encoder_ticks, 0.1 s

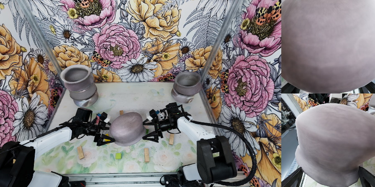R joints 8 80 46 -40 -73 -57, 219 -111 178, -6 96 -28, 97 -2 -26, 93. L joints -20 83 42 -14 65 30, 222 59 152, -9 -93 -35, -93 -5 37, 93. Camera -121 -67 862, 66 -4 -75, -6 -100 0
2140,2962,2572,1596,1218,1394,93,1821,2992,2522,1885,2788,2385,93

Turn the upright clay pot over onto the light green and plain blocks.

2198,2868,2530,1569,1331,1303,93,1708,2841,2475,1919,2614,2446,93
